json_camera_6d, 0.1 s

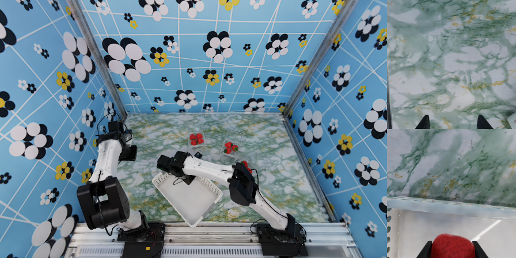R -25 233 866, 18 34 92, 76 55 -35, 37. L -316 140 833, -7 42 91, 100 1 8, 46. Camera 885, -1 -63 -77
{"right": {"position": [-0.025, 0.233, 0.866], "rotation": [0.627, -0.763, 0.155, 0.758, 0.552, -0.347], "gripper": 0.037}, "left": {"position": [-0.316, 0.140, 0.833], "rotation": [-0.022, -0.909, 0.416, 0.997, 0.010, 0.075], "gripper": 0.046}}

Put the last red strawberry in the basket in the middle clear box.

{"right": {"position": [-0.024, 0.203, 0.807], "rotation": [0.518, -0.823, 0.231, 0.853, 0.480, -0.203], "gripper": 0.033}, "left": {"position": [-0.316, 0.140, 0.833], "rotation": [-0.021, -0.909, 0.417, 0.997, 0.011, 0.075], "gripper": 0.046}}
